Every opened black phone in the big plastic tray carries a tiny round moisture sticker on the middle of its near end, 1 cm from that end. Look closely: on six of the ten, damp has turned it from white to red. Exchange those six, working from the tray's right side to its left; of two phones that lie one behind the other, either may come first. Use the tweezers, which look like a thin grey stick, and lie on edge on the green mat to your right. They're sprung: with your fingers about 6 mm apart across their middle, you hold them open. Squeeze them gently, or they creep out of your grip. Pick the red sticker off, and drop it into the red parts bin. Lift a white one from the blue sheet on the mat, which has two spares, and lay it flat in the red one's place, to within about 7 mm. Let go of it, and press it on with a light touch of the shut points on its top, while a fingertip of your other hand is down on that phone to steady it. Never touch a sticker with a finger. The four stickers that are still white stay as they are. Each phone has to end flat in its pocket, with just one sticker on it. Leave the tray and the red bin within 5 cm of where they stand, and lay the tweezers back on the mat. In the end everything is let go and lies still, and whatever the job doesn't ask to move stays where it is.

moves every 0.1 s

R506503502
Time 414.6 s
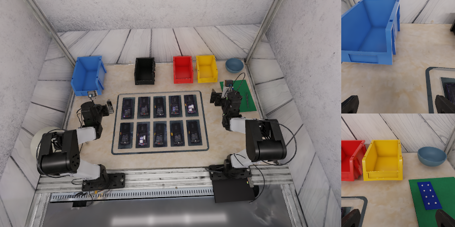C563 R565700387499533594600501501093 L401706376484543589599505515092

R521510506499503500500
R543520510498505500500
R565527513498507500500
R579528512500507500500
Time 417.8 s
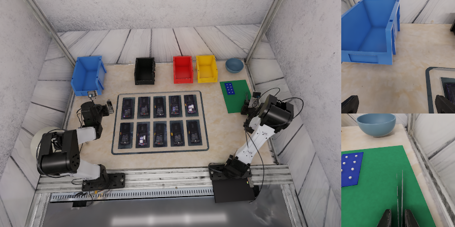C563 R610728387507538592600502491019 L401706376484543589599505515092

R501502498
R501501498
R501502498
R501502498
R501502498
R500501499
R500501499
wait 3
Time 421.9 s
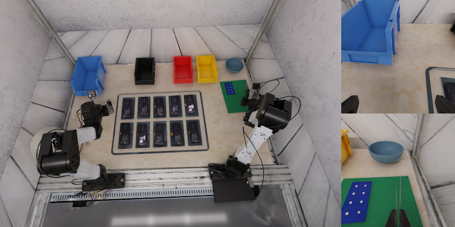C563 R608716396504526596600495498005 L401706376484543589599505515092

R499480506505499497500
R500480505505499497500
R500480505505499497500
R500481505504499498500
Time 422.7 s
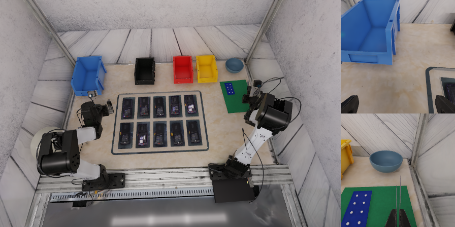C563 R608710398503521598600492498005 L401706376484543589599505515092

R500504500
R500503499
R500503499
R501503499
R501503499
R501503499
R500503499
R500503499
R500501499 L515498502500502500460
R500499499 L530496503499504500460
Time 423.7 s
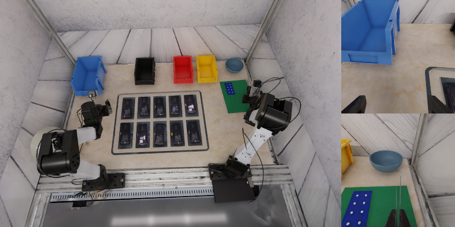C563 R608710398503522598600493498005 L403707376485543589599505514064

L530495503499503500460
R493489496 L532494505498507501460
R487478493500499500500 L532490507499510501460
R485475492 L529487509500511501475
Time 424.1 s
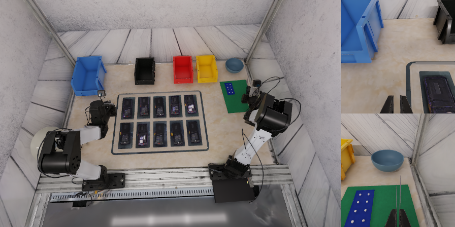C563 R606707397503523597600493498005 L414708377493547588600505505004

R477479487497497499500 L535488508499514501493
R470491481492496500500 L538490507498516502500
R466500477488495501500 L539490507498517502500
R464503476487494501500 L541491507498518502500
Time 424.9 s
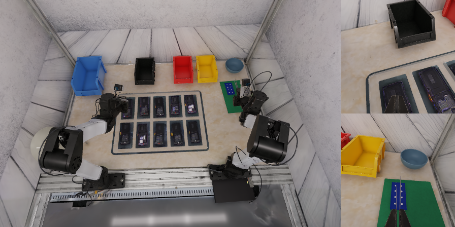C563 R585699386493536593599490511005 L437705381519551584596506474000

R466514474485495501500 L541501505496518503500
R465513474484495501500 L542500504496519502500
R464515472484495500500 L543500504496520502500
R465515473484496500500 L541500504496519502500
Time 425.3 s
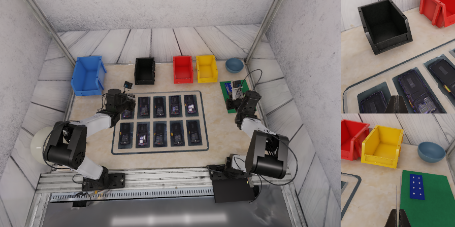C563 R573698379486546588598491520005 L449705383532555577591506458000

R465515473484496500500 L543499504496519502500
R466515472483496500500 L544500502495520502500
R469514474484497500500 L542501502495519502500
R468510475484497500500 L543501501495520502500
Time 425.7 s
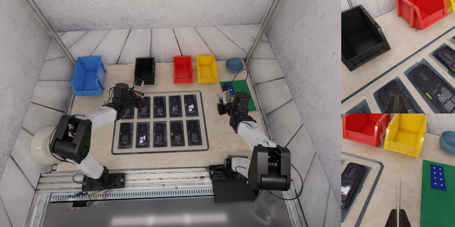C563 R560701371481557580595492529005 L461704385544558569582505443000

R467505477485497500500 L544502501495520503500
R470501480487498500500 L541502500496519503500
R469500480487498500500 L543503500496520502500
R469503480487498500500 L543504499495521502500
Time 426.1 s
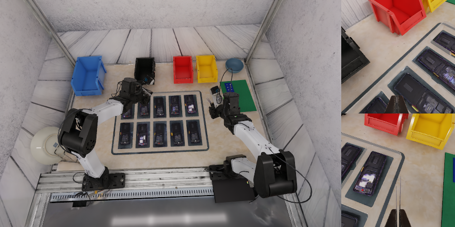C563 R548702365476567570593495537005 L473704387554561558571504430000

R470503481487498500500 L541504499495520502500
R470508482487499500500 L543506498495521502500
R471512484487499500500 L544508497494521502500
R474514486488499500500 L540509497494520502500
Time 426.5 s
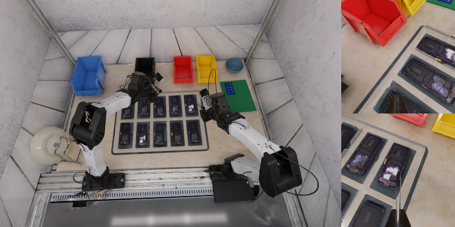C563 R536704359472575560590498544005 L486705390563563546558502418000

R483518491490501500500 L534514495494518502500
R490516497493502500500 L526517493495515502500
R493516500495502500500 L522518493496513501500
R493513502496501500500 L519517494496511501500
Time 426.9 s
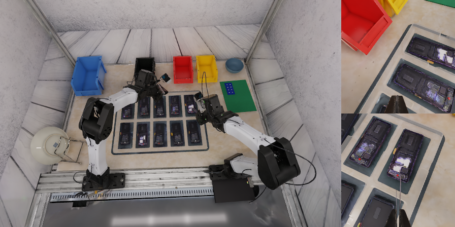C563 R533710356473581553589501545005 L494710390566566535548499412000

R494508503 L515510495498509500500
R497507504 L511508496499507500500
R498506505 L508507496499505499500
R498507504 L507509497499504499500
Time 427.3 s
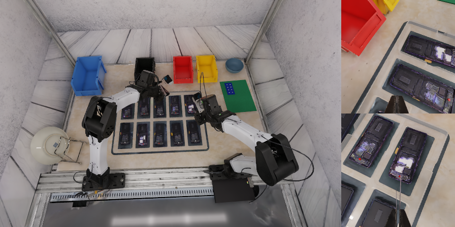C563 R532712357472581552589501546005 L495712390567567532544498410000

R499510502 L507511497499504499500
R500512501 L507512498500504499500
R500513501 L508512498500504499500
R500510501 L507509497500504499500
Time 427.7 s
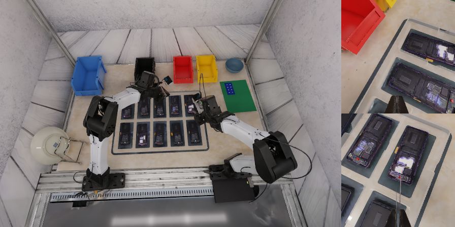C563 R531714357473581552589501545005 L495714390567567532544498410000

R500507501 L506507496500504499500
R500505501 L506505496500504499500
R500505500 L506505496500504499500
R500505499 L506505496500504499500
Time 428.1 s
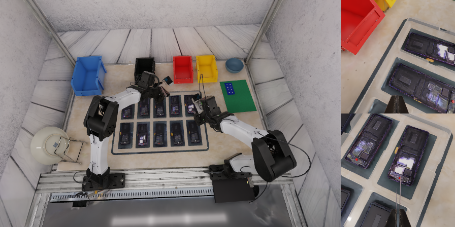C563 R531715357472581552589501545005 L496715390567567531544498410000

R501503499 L506505496500504499500
L505505496500503499500
L503504497
L501501499
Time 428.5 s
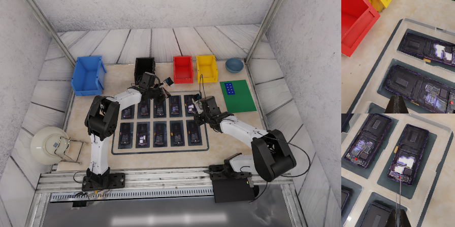C563 R531715357472581552590502544005 L497716389569566530541498409000

hold
hold
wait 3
R501502498497506504500
R502505497495512507500
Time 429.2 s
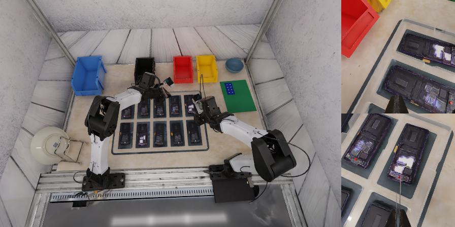C563 R531716357473581552591503542005 L497716389569566529541498409000

R502507496494511506500
R503508495495507504500
R502508495496504502500
R502506496498502501500
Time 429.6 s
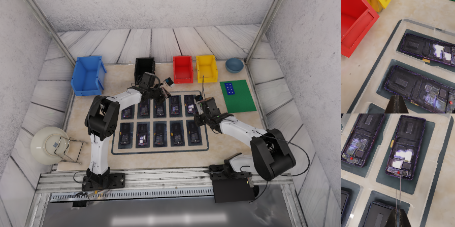C563 R532718356473582550593508535005 L497716389569566529541498409000

R501503498
hold
hold
hold
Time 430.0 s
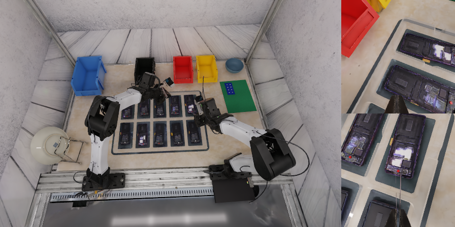C563 R532718355474582550593509535005 L497716389569566529541498409000

R500500500500500500495
R500500500500500500495
R500500500500500500504
hold
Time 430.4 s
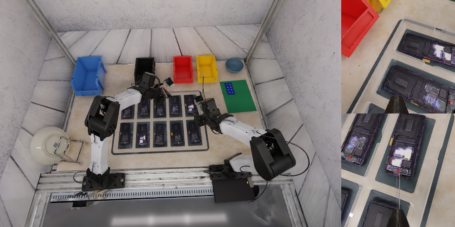C563 R532718355474582550593509535003 L497716389569566529541498409000

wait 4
R498495503502500501500
R497489507504500502500
R495481511506500503500
R493473514508500504500
R492459521508500503500
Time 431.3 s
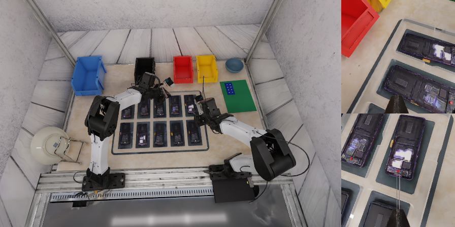C563 R532717356473581551593509535003 L497716389569566529541498409000

R491447528508500503500
R491451537506500501500
R492466539503500499500
R495483538499500497500
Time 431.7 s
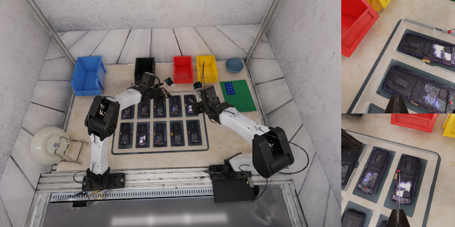C563 R527703369471576558593509535003 L497716389569566529541498409000

R496494538498500496500
R495492540499499496500
R494489543501499497500
R494489545501499497500
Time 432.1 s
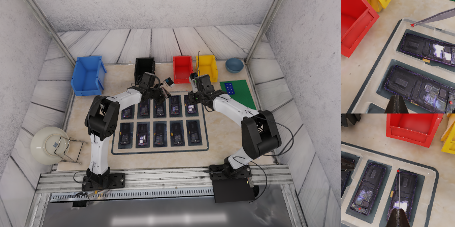C563 R525702382473578557594507534003 L497716389569566529541498409000

R495491545501499497500
R496493544501499497500
R497497544501499497500
R498499544500499497500
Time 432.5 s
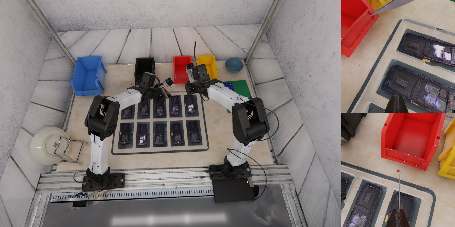C563 R522701396475578558594506534003 L497716389569566529541498409000

R499500541500499497500
R500503535500499497500
R501505527
R501507521
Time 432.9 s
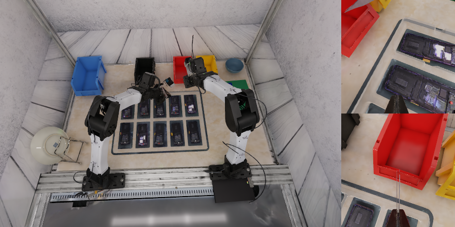C563 R521704407476578558594504534003 L497716389569566529541498409000

R502506518
R502503514
R502503511
R501503508
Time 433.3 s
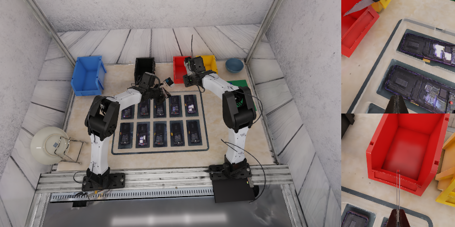C563 R521706410477579557594503533003 L497716389569566529541498409000

R500504508
R500505508
R500505509
R500504509
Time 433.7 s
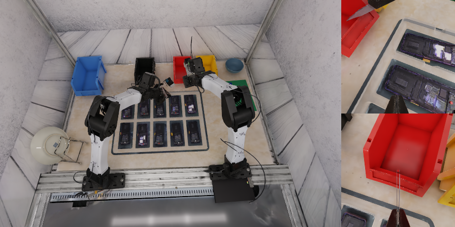C563 R521709410477579557594503533003 L497716389569566529541498409000

R500503508
R501501507
R501500506
R501500505
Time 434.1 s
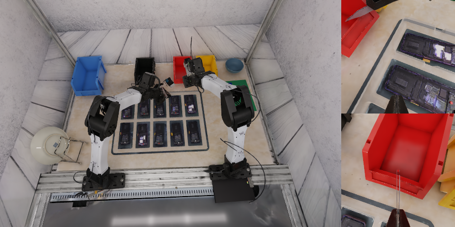C563 R521709411477579557594503534003 L497716389569566529541498409000

R501500505
R501500505
R501500504
R500498504
R499496503
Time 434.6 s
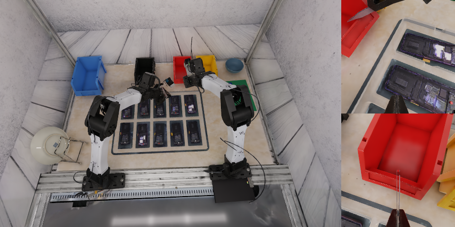C563 R522710412478579557594502534003 L497716389569566529541498409000

R498495503
R498496502
R499498501
hold
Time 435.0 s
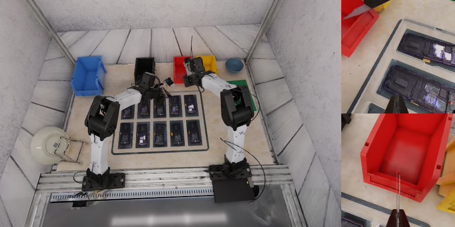C563 R521709412477578558594502534003 L497716389569566529541498409000

hold
hold
R500500500500500500496
hold
R500500500500500500505
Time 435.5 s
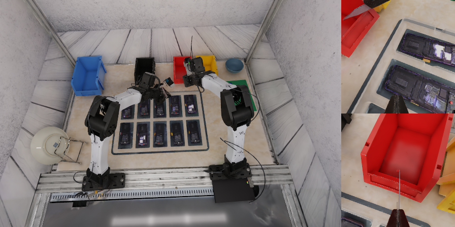C563 R521709412477578558594502535003 L497716389569566529541498409000

R500500500500500500506
R500499500500500500505
R500498501
R499488503503500501500
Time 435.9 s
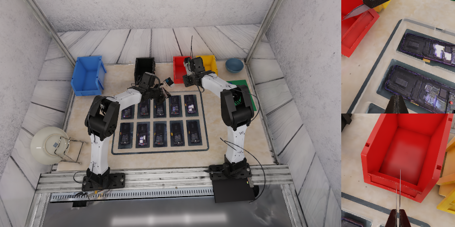C563 R521709413477578558594502535005 L497716389569566529541498409000

R498478506505500502500
R498472492504501501500
R499465479504502501500
R499467476503502501500
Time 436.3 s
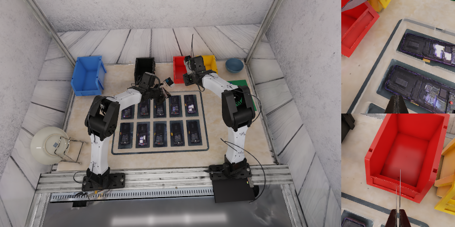C563 R521705412476576560594503534005 L497716389569566529541498409000

R507472466501505501500
R510482459500508500500
R515493452497509499500
R525495460498510499500 L510499500
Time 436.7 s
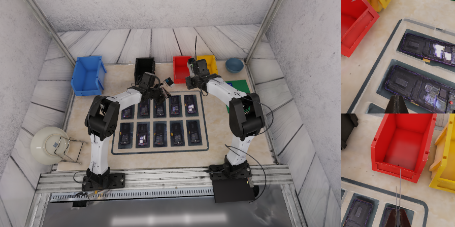C563 R525700401478576561595504530005 L497716389569566529541498409000

R534493471499511499500 L520497501
R543495476499512499500 L529496502
R550498481499513499500 L536492503
R553500484498513498500 L538490504
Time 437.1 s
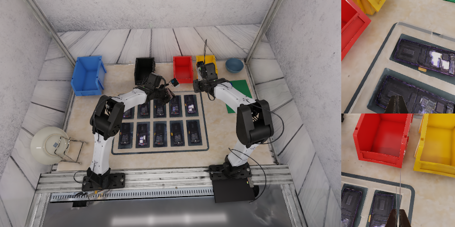C563 R536700396484577562598504520005 L505717389569567528539498408000

R551500485498512498500 L537490505
R533499487499508499500 L524492506
R533500486499507498500 L521494505
R535501485498507498500 L520495505
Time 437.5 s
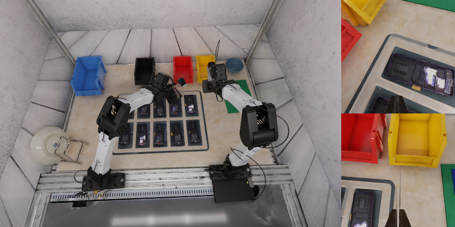C563 R548700395491578562599504510005 L514716389569567528539498408000

R542501485498508499500 L525494506
R534499487499507499500 L520493504
R531500486498506499500 L518494502
R531501485498505499500 L515495503
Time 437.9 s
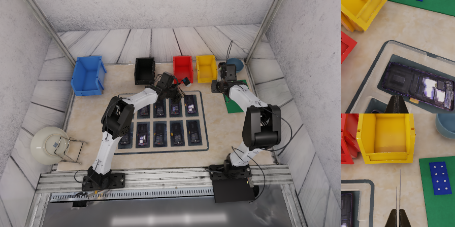C563 R561701395497578562600503501005 L519717390569567528540498408000

R538503484498506499500 L517496506
R531502485498505499500 L514495505
R528505486498505499500 L510494503
R527508487498505500500 L506493502
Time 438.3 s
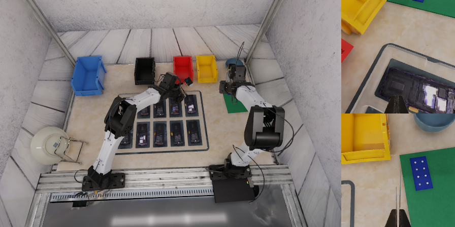C563 R573703393502579561600502493005 L522718390568568528540498408000

R532512486498506500500 L504492503
R526509489499505500500 L504491504
R517514492499503499500 L505491504
R508518494499502500500 L505491503
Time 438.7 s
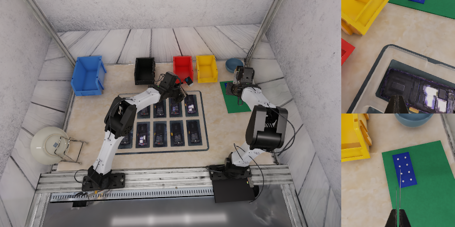C563 R582704392507580560599502486005 L522717390568567529541498409000

R507523494 L504494502
R507524493498502500500 L502499500
R506518494
R502515495
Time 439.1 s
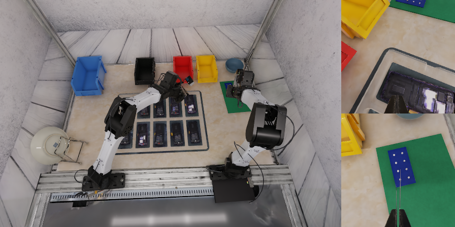C563 R584710391507580559599502485005 L523716391569567529541498409000

R500513496
R500515495
R500517494
R500517494
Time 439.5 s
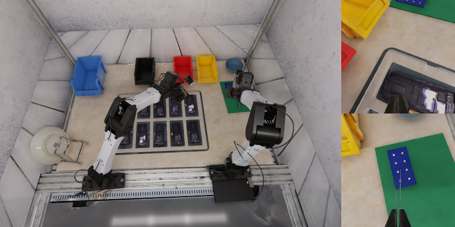C563 R584713392507580560599502485005 L523716391569567529541498409000

R500516494
R500513494
R500510494
R500508493
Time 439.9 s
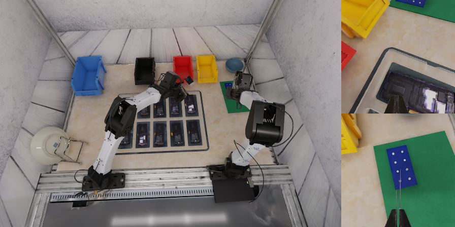C563 R584714392508580560599502485005 L523716391569567529541498409000

R499507493
R499508492
R499506493
R500503496
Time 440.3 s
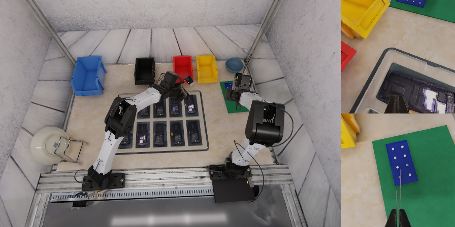C563 R584717390507581559599502485005 L523716391569566529541498409000

hold
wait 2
R500502499500505503500
R499504498500509507500
R500504498500509507500
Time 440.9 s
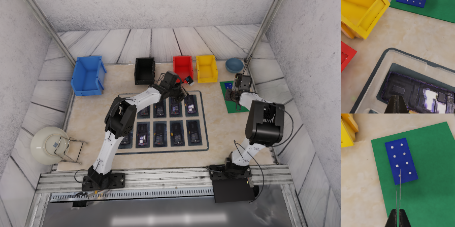C563 R584717390507581558598504482005 L523716391569566530541498409000

R499506498499507506500
R499508497498505504500
R499510496497503503500
R499510496497502502500
